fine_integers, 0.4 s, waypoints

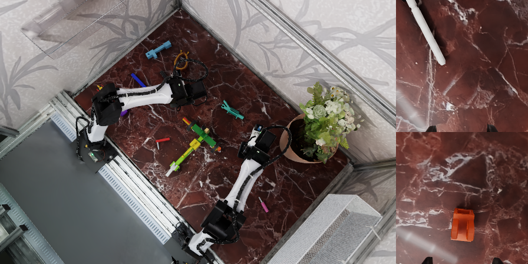R 446 -192 69, 22 13 -97, 49 -87 0, 45. L 405 179 64, 20 25 -95, 83 -56 3, 38. Camera 179 -152 1166, 15 15 -98, 71 -70 0
44561,-19226,6863,-29506,-7684,-3875,4547,40461,17921,6423,-26233,-14057,-4593,3845

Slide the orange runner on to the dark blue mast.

44558,-19226,6828,-29507,-7701,-3852,4578,35921,26080,7500,-21316,-16480,-5789,3802
